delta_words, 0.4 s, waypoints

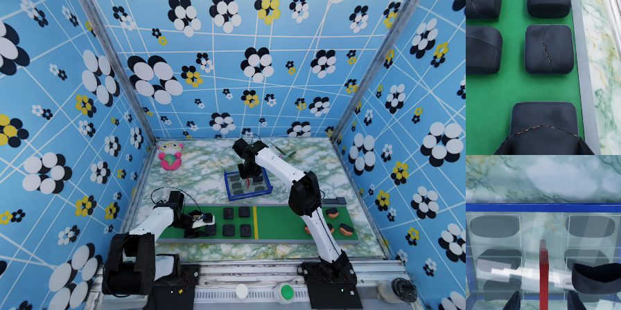R 69 802 520, -2 99 16, 98 -1 19, 38. L -122 837 274, 70 71 -1, 0 -1 -100, 52. Camera 893, -1 77 63, 100 1 0

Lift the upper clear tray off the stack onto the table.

R right 0 close 1 L right 1 up 1 near 1 tipright 1 close 14
